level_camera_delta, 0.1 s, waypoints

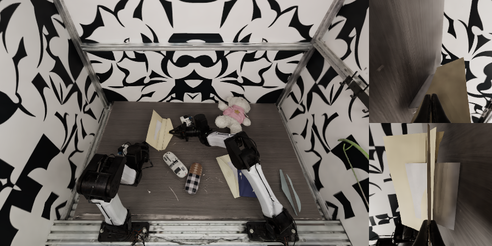R -64 848 603, -97 21 10, 21 98 -4, 1. L -198 831 520, 8 36 93, 4 -93 36, 0. Camera 904, 1 78 62, 100 -1 0

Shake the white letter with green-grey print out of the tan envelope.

R482478500500499499499 L486477503501502499500
